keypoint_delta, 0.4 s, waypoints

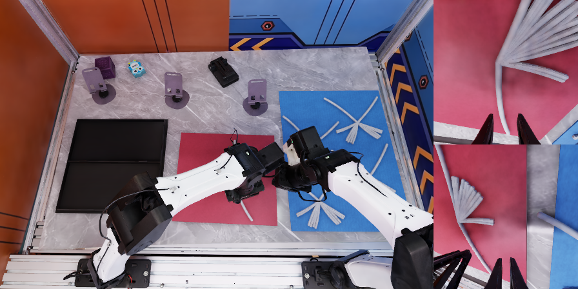R 154 799 225, -39 92 9, 91 40 -13, 9. L 53 816 199, 3 100 -2, 95 -2 31, 27. Camera 863, -2 92 40, 100 2 0

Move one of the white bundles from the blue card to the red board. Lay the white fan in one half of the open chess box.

R532478487512508494505501508 L496494496498501507491500500
